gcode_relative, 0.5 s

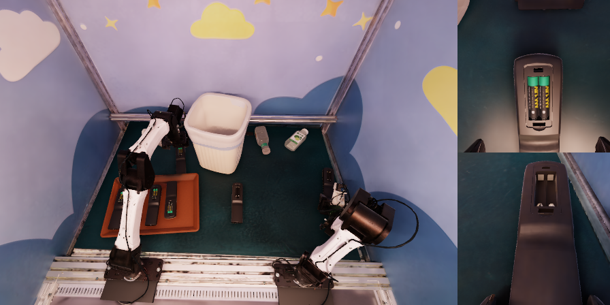R 312 -480 13, 86 -13 -50, -16 -99 -2, 61. L 530 232 85, 23 5 -97, 18 -98 -1, 75. Camera -123 -55 895, 61 3 -79, 4 -100 -1

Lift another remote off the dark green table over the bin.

T1 G91 G1 X5.1 Y20.1 Z30.6 A-2.7 B-0.5 C4.0 S61.6
T2 G91 G1 X10.0 Y-0.7 Z-49.1 A0.0 B0.0 C0.0 S75.7
